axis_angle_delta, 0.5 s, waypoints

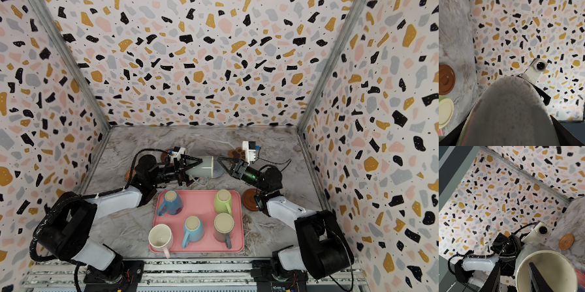R 297 -81 298, 40 89 24, 55 -2 -84, 31. L 298 -1 246, 23 -97 1, 0 1 100, 80. Camera -137 -56 886, 65 -2 -76, -1 -100 2

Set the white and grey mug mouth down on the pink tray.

right position: -6.1 -1.1 -3.0; rotation: -0.46 -0.89 -0.05 20.2; gripper: 7.4
left position: -1.0 0.3 -1.2; rotation: 0.95 -0.04 0.32 14.7; gripper: 4.0
